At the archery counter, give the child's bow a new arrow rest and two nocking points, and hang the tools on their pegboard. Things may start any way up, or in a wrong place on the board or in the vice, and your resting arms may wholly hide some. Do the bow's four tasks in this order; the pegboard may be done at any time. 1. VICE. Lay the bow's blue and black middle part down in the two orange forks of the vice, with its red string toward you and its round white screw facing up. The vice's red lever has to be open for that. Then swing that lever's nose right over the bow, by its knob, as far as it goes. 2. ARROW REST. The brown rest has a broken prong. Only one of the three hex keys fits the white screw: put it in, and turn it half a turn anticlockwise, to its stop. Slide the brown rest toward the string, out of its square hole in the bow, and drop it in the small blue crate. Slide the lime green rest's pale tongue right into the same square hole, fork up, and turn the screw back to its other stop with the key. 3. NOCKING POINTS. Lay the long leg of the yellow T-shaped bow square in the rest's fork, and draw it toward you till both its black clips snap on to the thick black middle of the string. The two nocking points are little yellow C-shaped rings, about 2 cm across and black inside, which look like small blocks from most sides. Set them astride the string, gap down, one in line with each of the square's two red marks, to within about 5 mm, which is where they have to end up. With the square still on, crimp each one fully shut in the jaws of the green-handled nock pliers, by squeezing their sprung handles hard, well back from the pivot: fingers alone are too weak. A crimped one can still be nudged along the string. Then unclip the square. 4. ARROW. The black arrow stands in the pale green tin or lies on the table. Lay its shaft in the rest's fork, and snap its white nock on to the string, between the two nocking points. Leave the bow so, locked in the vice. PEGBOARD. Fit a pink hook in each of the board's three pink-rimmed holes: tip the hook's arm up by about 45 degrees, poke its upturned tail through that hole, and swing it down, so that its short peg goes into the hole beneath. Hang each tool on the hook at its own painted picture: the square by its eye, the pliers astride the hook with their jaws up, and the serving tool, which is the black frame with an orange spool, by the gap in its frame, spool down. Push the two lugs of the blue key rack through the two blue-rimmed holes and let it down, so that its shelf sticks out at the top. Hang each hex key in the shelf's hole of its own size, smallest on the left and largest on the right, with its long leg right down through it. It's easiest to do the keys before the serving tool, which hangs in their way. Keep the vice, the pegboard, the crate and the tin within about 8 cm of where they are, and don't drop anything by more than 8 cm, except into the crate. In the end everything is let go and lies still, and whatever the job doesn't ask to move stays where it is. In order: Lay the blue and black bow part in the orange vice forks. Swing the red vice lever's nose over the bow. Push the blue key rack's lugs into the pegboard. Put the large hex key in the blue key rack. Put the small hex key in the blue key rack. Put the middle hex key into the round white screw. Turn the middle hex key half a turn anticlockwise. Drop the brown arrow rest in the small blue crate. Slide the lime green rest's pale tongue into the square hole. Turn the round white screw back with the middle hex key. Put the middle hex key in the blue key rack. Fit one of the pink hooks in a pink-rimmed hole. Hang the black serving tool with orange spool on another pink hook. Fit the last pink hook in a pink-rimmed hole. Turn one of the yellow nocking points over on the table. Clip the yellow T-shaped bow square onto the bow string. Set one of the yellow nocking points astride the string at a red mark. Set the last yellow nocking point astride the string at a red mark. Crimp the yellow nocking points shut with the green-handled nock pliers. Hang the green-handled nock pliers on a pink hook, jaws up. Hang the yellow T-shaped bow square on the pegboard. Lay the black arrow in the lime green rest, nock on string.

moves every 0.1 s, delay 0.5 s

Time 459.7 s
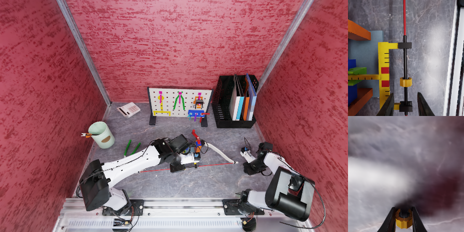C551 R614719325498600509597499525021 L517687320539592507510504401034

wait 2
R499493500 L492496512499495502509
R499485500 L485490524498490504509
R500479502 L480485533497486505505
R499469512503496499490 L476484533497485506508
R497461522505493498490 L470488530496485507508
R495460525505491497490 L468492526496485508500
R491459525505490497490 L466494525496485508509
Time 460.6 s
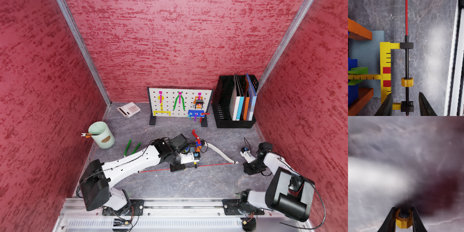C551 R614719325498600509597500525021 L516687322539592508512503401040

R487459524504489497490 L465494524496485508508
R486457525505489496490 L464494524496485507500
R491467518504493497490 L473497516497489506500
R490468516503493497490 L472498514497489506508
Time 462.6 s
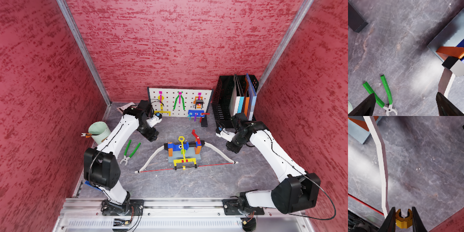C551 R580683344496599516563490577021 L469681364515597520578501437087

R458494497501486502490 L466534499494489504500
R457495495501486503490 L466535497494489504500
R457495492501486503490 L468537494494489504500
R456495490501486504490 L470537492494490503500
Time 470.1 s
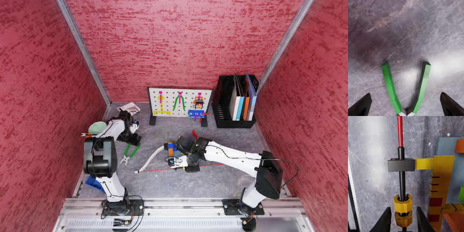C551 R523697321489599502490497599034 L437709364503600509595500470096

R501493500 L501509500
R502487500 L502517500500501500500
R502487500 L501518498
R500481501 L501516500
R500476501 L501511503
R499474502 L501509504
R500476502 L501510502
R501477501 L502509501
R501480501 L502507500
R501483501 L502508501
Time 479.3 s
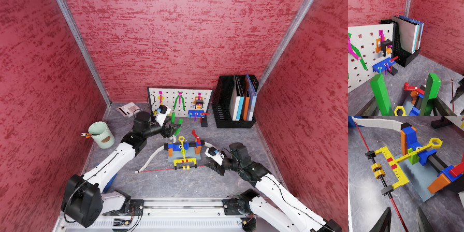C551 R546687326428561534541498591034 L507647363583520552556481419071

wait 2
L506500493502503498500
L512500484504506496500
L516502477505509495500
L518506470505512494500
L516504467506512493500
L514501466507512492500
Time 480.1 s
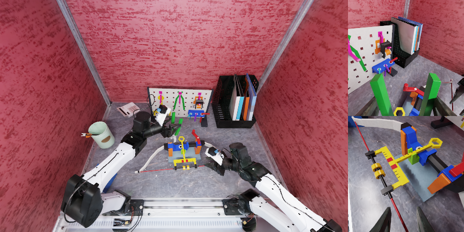C551 R546687326428561534541498591034 L507646363583519552555481419071

L512500464508512492500
L511499464509512492500
L508500466508511492500
L506500467508510493500
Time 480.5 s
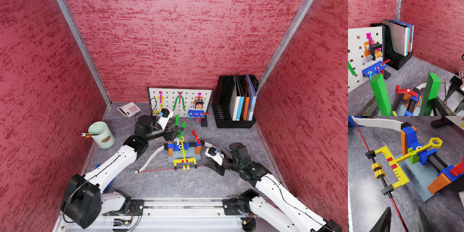C551 R546687326428561533541498591034 L512647357588514546548482414071

L504500469507509493500
L503500469507508493500
L501502469507508493500
L500503469506508494500
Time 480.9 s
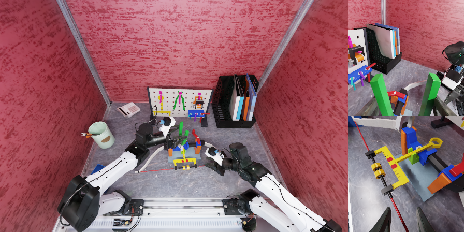C551 R546687326428561534541498591034 L516648347593505535536485408071

L499503470506508494500
L498502469506508494500
L497503469507507493500
L496504470506507494500
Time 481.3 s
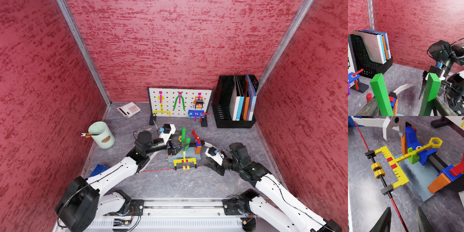C551 R546687326428561534541498591034 L518649339596497526526489404071

L496502478505505495500
L496503484503503496500
L496505487502502497500
L497510490
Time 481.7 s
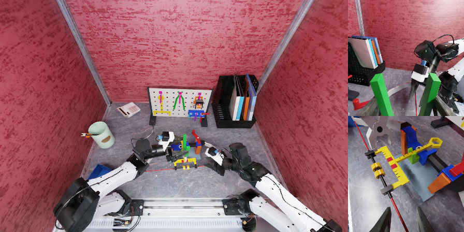C551 R546687326428561534541498591034 L518649330598490518517493402071

L498513493
L499514496
L500516497
L500519499
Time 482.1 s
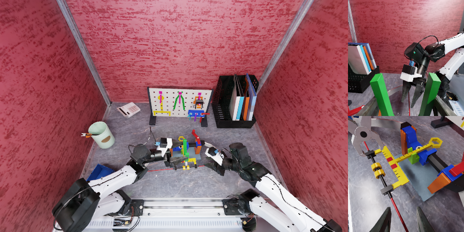C551 R546687326428561534541498591034 L518649324598484511511498401071

L500520499497500502500
L500520499497500502500
L499520499497499502500
L499516499497499501500
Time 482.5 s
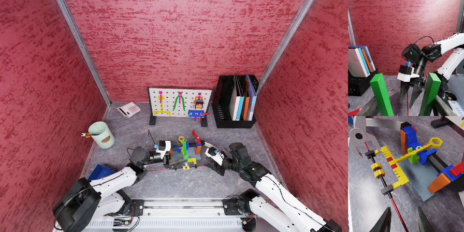C551 R546687326428561534541498591034 L517650322598482510510501401071

L499514499
L499512499498499501500
L499512499497499502500
L500512499497499502500
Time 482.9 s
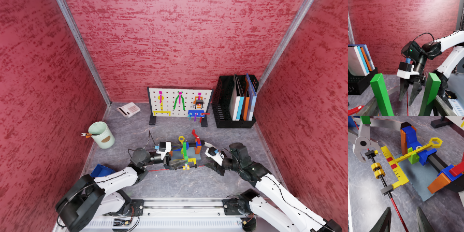C551 R546687326428561534541498591034 L517652322598482509510501400071

L500513500496499503500
L500511500497499502500
L500508502498499502500
L500505502
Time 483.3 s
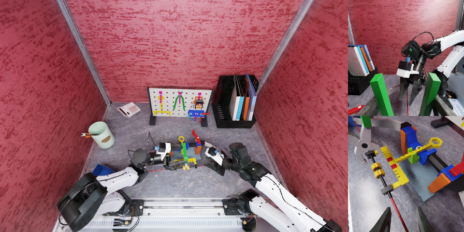C551 R546687326428561534541498591034 L517653322598481509509501400071

L500502502
L500502502
L500502501
hold
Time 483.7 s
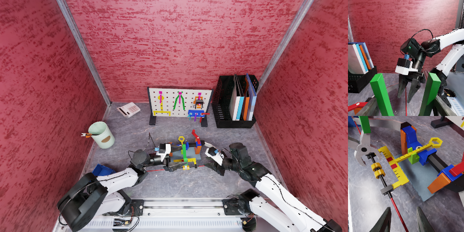C551 R546687326428561534541498591034 L517655321598483509509500400071

hold
hold
hold
hold
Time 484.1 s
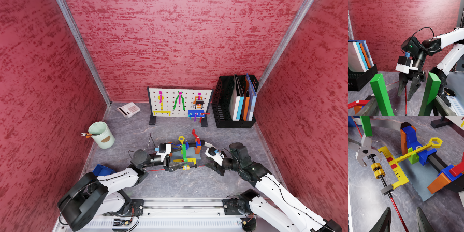C551 R546687326428561534541498591034 L517656321598484510510499400071

hold
L500501501499499500500
L500503503
L500505503498499501500
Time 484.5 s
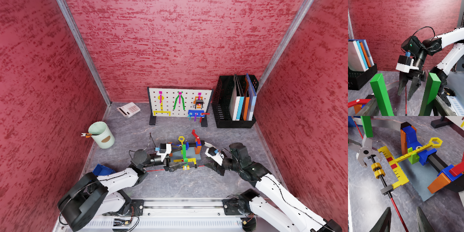C551 R546687326428561534541498591034 L517656321598484510510498401071

L501507503497499502500
L501508504497499502500
L501509504497499503500
L501509504497500503500
L501508503497500502500
L501508503497500502500
L502508502497500502500
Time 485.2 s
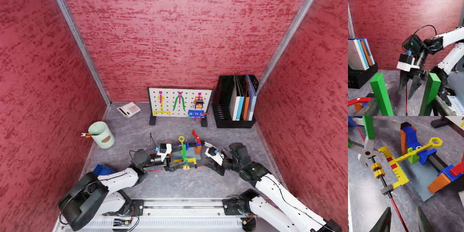C551 R546687326428561534541498591034 L517657322598485511511497401071

L501507502498500502500
L501507503
L501508503498500502500
L502508503497500502500
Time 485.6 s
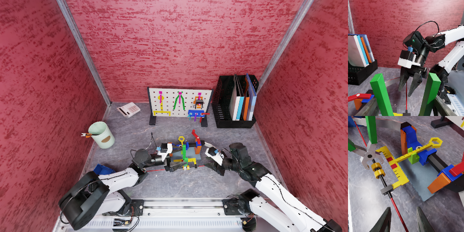C551 R546687326428561534541498591034 L518660323599488512511495401071

L502507502
L501507503
L501505503
L500501501
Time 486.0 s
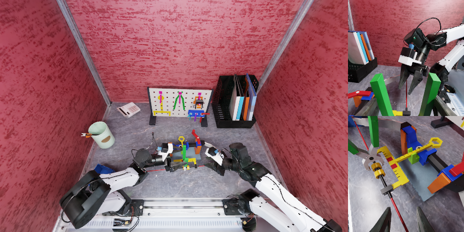C551 R546687326428561534541498591034 L518661323599489512511493401071

hold
L499497500
L499497500
L499498500
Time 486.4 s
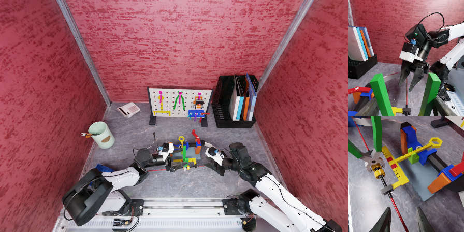C551 R546687326428561534541498591034 L519664324599492512512491401071

L500498499
hold
hold
hold
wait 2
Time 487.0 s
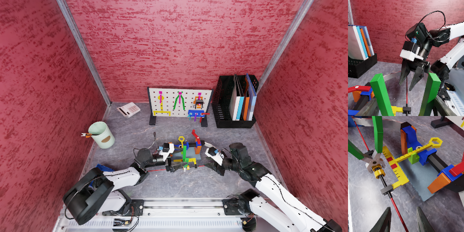C551 R546687326428561534541498591034 L519664324599492512512491401071

hold
hold
L500500500
L500499499
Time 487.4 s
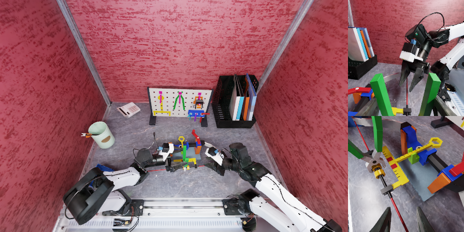C551 R546687326428561534541498591034 L519664324599491512512492401071

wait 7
L500499499500500500460
L500500500500500500460
L501500500500500500460
L501501500500500500463
L501502500500500500471
L501502500500500500474
L501502500500500500474
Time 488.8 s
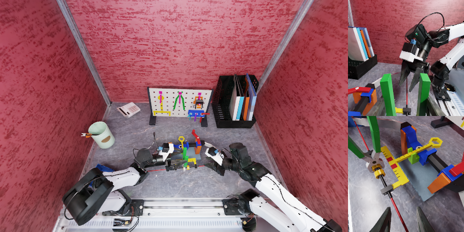C551 R546687326428561534541498591034 L518663324599491512512491401045

L501502500500500500474
L501502500
hold
hold
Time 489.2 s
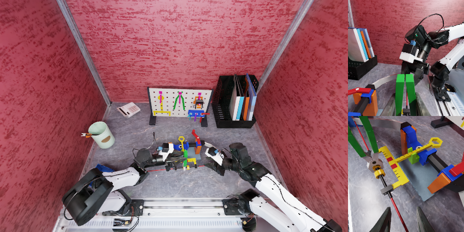C551 R546687326428561534541498591034 L518663324599491512512492401027

L500502500
hold
L500502501
hold
hold
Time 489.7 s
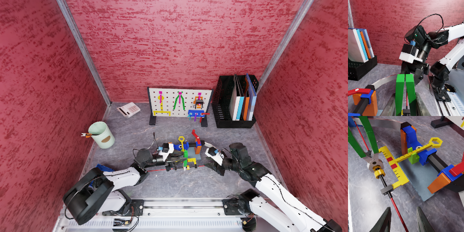C551 R546687326428561534541498591034 L519663324599490512511492401027

hold
hold
hold
hold
hold
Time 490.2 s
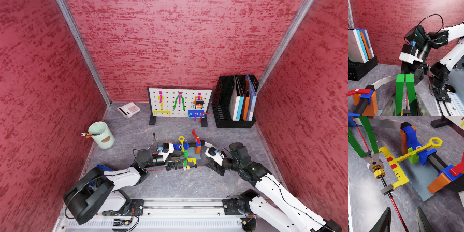C551 R546687326428561534541498591034 L519663324599490512511492401027

L499500500
L499499500500501500490
L498499500
L498499499
L498499498
L498499498
L498500498
L498499498
L498500498
L498500499
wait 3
L500499499500501500540
L500499499500501500540
L500498499500500500533
L501494500
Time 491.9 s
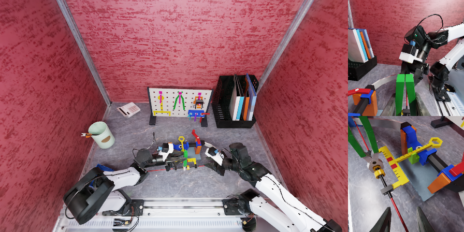C551 R546687326428561534541498591034 L518663324599490512511492401027

L501491500503500498500
L500490499504500497500
L500485497505500496500
L499481495506500495500
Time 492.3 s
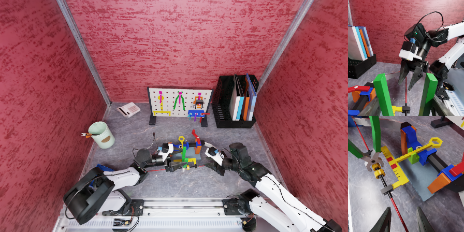C551 R546687326428561534541498591034 L518665323599491511511490401068

L498477493508500495500
L497476493508500494500
L500480495507500495500
L503485497505500496500
L508488500503500497500
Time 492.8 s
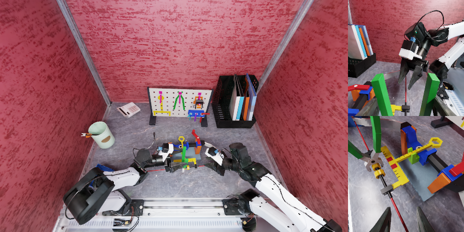C551 R546687326428561534541498591034 L518664323599492511510490401070

L511488501502500497500
L510488503502499497500
L511489506501498498500
L511490507501498498500
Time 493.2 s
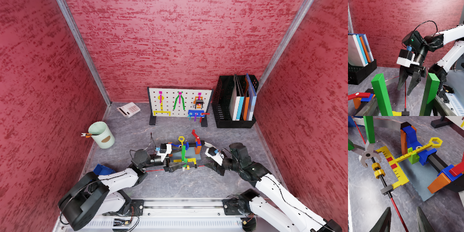C551 R546687326428561534541498591034 L517660322599487511510495401070

L512491507
L511495507500498499500
L510497506499498499500
L507495505
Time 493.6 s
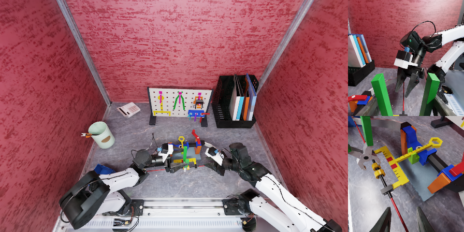C551 R546687326428561534541498591034 L519659321599487509509495401070

L506494505
L505492504
L505491504
L505491503502499498500
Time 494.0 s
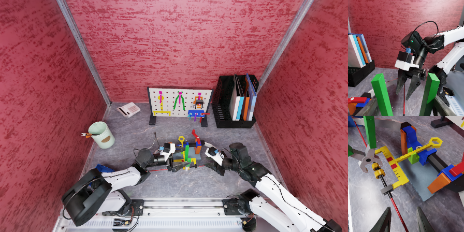C551 R546687326428561534541498591034 L521659322599488510509493401070

L505491503502499498500
L503493503
L502496502
L501498501
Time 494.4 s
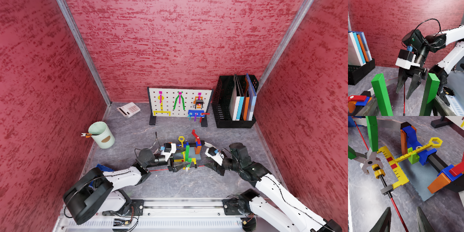C551 R546687326428561534541498591034 L521660322599488511510492401070

hold
hold
hold
hold
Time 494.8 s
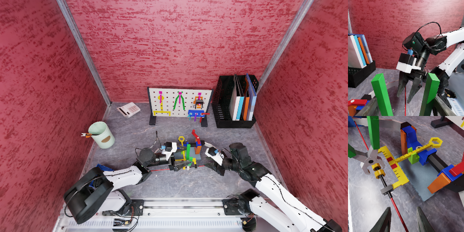C551 R546687326428561534541498591034 L522658323599487511510493401070

L500502499501500498500
L501504498503499497500
L501505498503499497500
L499504497502499497500
L497504497
L497507498500499500500
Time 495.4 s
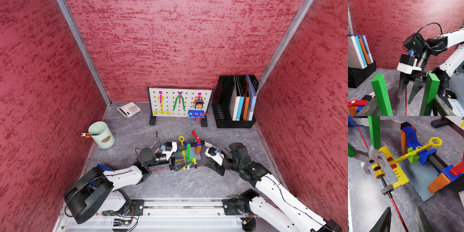C551 R546687326428561534541498591034 L523658323598487511511493401070

L498508498
L498509498
L499511499498500502500
L498512499
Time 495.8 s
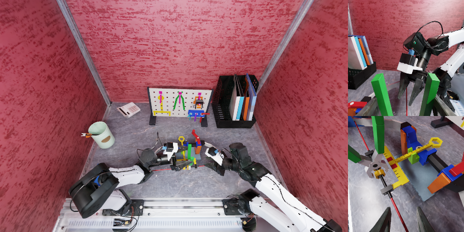C551 R546687326428561534541498591034 L524659324598485512511495401070

L498511499498500502500
L498512499
L498509498
L497508497
